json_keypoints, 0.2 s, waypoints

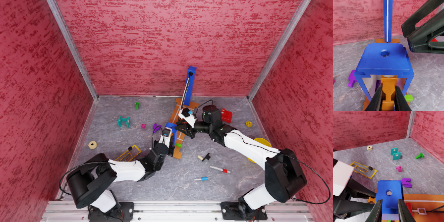R 337 -4 216, 31 87 -39, 94 -34 0, 21. L 312 37 147, 90 -36 -26, -37 -93 1, 15. Camera -127 61 893, 64 -1 -77, 0 -100 1
{"right": {"points": [299.6, -107.9, 263.3, 317.8, 2.8, 215.9, 356.0, -10.9, 216.0]}, "left": {"points": [204.6, 80.7, 177.8, 305.6, 21.0, 146.8, 318.7, 53.9, 146.3]}}

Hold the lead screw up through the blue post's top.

{"right": {"points": [299.7, -107.9, 263.3, 318.3, 2.6, 215.9, 355.6, -10.8, 216.0]}, "left": {"points": [198.3, 85.7, 179.2, 302.4, 35.9, 144.9, 309.5, 54.6, 145.1]}}
